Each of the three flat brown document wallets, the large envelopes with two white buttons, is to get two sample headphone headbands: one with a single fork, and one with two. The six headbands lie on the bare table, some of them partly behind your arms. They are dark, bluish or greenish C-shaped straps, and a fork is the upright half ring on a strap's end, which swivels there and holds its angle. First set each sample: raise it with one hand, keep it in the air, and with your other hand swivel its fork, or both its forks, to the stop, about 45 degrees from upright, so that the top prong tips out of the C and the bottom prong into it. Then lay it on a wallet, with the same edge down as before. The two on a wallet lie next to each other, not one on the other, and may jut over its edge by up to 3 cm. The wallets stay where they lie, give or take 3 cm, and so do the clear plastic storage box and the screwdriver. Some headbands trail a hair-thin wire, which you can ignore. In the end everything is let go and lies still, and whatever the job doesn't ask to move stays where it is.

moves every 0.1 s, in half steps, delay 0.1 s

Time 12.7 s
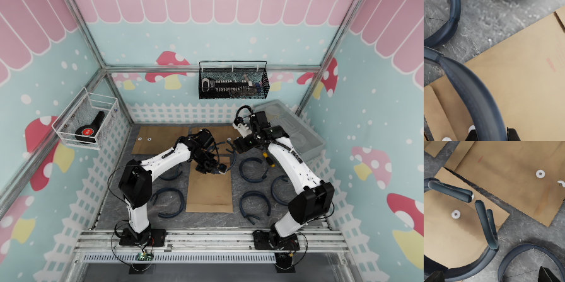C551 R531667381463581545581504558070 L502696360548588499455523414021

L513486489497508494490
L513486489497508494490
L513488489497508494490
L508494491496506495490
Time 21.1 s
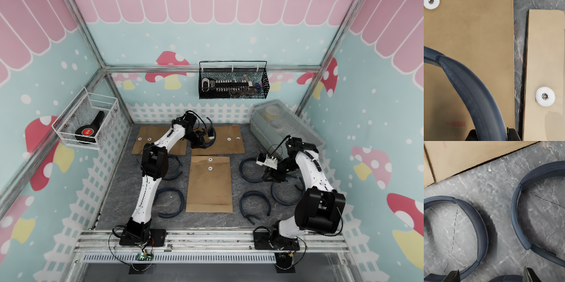C551 R564690349452587505532512594047 L489712411557582509508505400021

R500510459495478509500 L497558501490498501490
R501514457492480509500 L496556500490498501490
R504510461492484507500 L497554501492498502490
R500508463492484507500 L496554500492498502490
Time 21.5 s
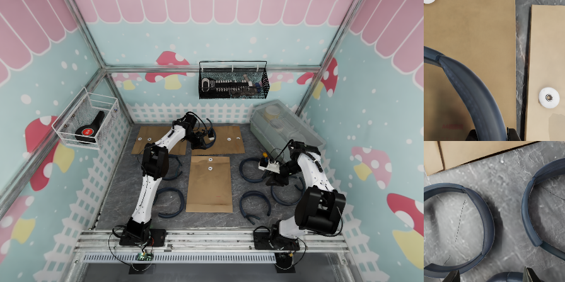C551 R566693345451587502524512596047 L489714411557582508509504400021

R499508465492486507500 L496552500492498502490
R502508464490488506500 L496550500492498502490
R502508464490488506500 L496550500492498502490
R502508464490488506500 L496552500490498501490
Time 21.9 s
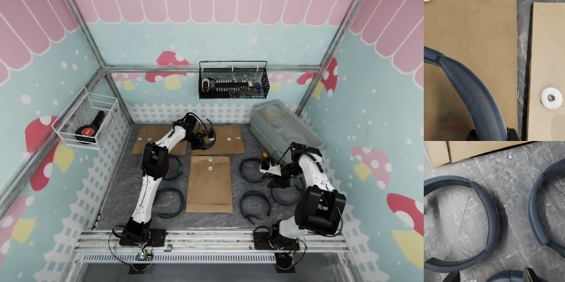C551 R567694343450587500520512597047 L489716411557582509509504400021

R499506469488490505500 L497550498490498501490
R495502472488494505500 L497548498490498501490
R492500477490494506500 L495544497492498502490
R492500477490496506500 L494544499492498502490
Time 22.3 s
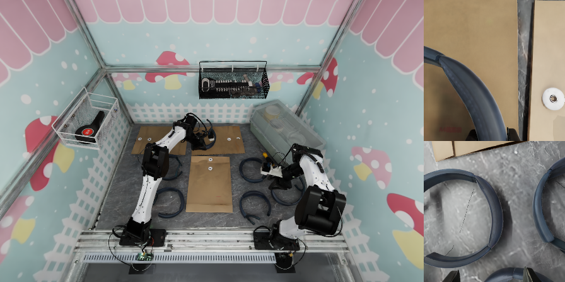C551 R568695342450587498517512598047 L489717411557582509509504400021

R492500477490496506500 L495542497492498502490
R492500477489496507500 L497536498492498502490
R492500482490498506500 L496524500
R494500487493498505500 L497510501
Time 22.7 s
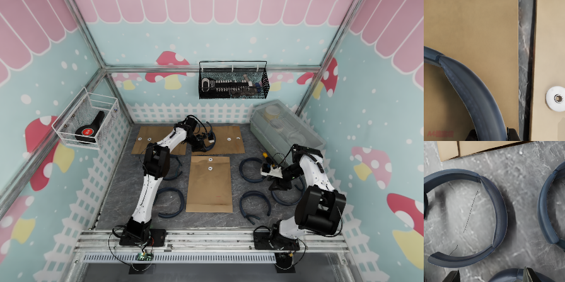C551 R568695340450586496516513598047 L489722411556583506509501400021

R495500493494500503500 L498496503
L499494502
L499494502
R498502503 L499494502
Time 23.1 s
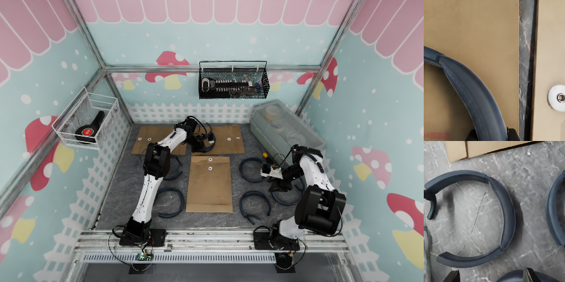C551 R567694339449586493515517597047 L489723411556583505510500400021

R500500504 L499494502
R500500504 L499494502
R500498504 L500496500
R500498504
